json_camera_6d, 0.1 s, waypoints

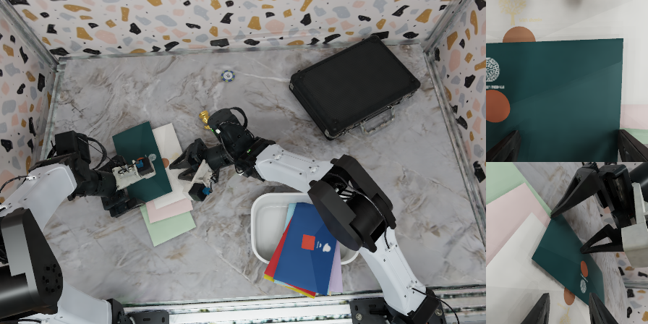R -160 22 828, -89 30 33, -45 -66 -61, 34. L -272 66 847, 40 16 90, 38 87 -32, 83. Camera 828, 0 -38 -93
{"right": {"position": [-0.160, 0.022, 0.828], "rotation": [-0.033, 0.688, -0.725, -0.447, -0.659, -0.605], "gripper": 0.034}, "left": {"position": [-0.272, 0.066, 0.847], "rotation": [0.832, -0.473, -0.291, 0.380, 0.867, -0.321], "gripper": 0.083}}

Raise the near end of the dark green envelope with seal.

{"right": {"position": [-0.160, 0.022, 0.828], "rotation": [-0.032, 0.689, -0.724, -0.442, -0.659, -0.608], "gripper": 0.034}, "left": {"position": [-0.270, 0.098, 0.855], "rotation": [0.841, -0.496, -0.217, 0.383, 0.828, -0.409], "gripper": 0.074}}
